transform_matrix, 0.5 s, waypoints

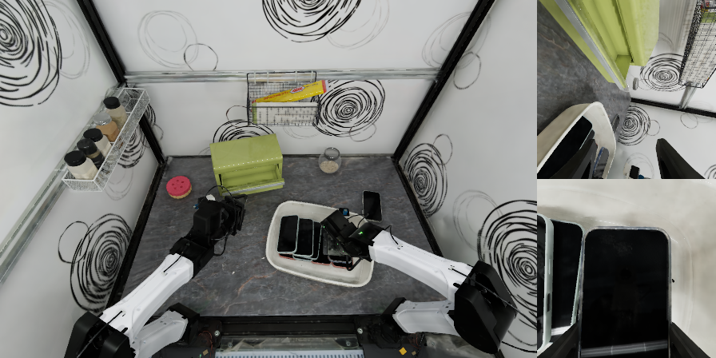R 242 -184 88, 42 -9 -90, -12 -99 4, 76. L 323 136 221, 81 -47 -35, 30 -17 94, 52. Camera -126 64 887, 64 -1 -77, -2 -100 0
right matrix: 0.899 -0.119 0.422 0.242 -0.089 -0.992 -0.091 -0.184 0.430 0.044 -0.902 0.088; gripper: 0.076
left matrix: 0.503 0.298 0.811 0.323 0.864 -0.173 -0.472 0.136 0.000 0.939 -0.345 0.221; gripper: 0.052

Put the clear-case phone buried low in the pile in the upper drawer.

right matrix: 0.889 0.134 0.437 0.277 0.086 -0.988 0.127 -0.127 0.449 -0.076 -0.890 0.135; gripper: 0.056
left matrix: 0.502 0.308 0.808 0.321 0.865 -0.177 -0.470 0.137 -0.002 0.935 -0.355 0.210
